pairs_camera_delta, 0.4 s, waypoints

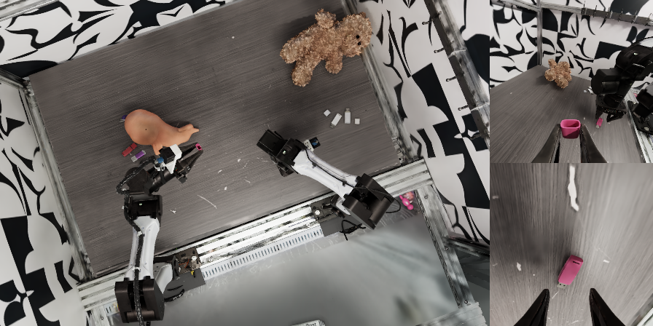R 126 -11 1346, 0 6 100, 47 88 -5, 41. L -135 -37 1144, 81 -57 12, 58 78 -21, 19. Camera 1389, 0 -5 -100

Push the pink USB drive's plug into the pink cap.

R: position x=+1 y=+1 z=+34 rotation rx=-0.1 ry=+0.1 rz=+0.5 grip=+1 | L: position x=-1 y=+1 z=-3 rotation rx=+0.7 ry=+0.0 rz=+0.0 grip=-6
